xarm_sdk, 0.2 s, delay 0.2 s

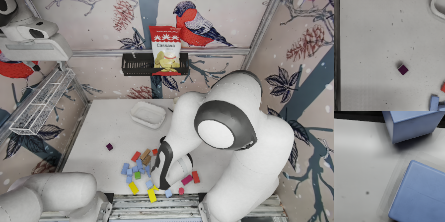R 146 -68 28, -21 -2 -98, -9 100 0, 45. L 339 353 578, -3 0 -100, -1 -100 0, 78. Camera -120 -58 881, 65 0 -76, -1 -100 0
right.set_servo_cartesian([146.3, -67.6, 28.2, 179.9, -12.0, -174.8])
right.set_gripper_position(495)
left.set_servo_cartesian([339.3, 352.7, 578.3, -179.9, 1.5, -0.8])
left.set_gripper_position(845)

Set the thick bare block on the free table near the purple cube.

right.set_servo_cartesian([144.8, -69.9, 27.9, 180.1, -11.9, -174.9])
right.set_gripper_position(529)
left.set_servo_cartesian([339.1, 352.7, 578.2, -179.9, 1.5, -0.8])
left.set_gripper_position(850)
